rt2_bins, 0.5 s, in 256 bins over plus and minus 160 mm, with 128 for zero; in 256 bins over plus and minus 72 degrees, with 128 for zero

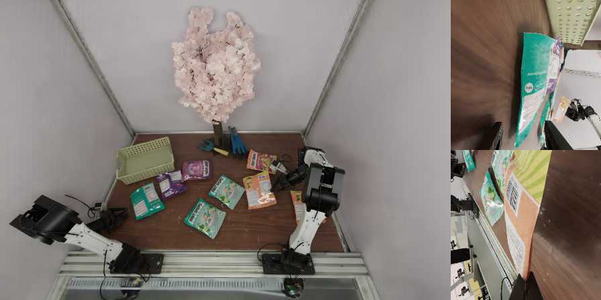R 279 -275 104, -21 75 -62, 29 -56 -78, 4. L 199 419 32, 67 -61 -42, 31 -30 91, 42. Camera -125 -71 871, 65 2 -76, 1 -100 -2

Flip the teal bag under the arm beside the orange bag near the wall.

0 128 128 128 128 129 128 255 146 113 128 128 127 128 138
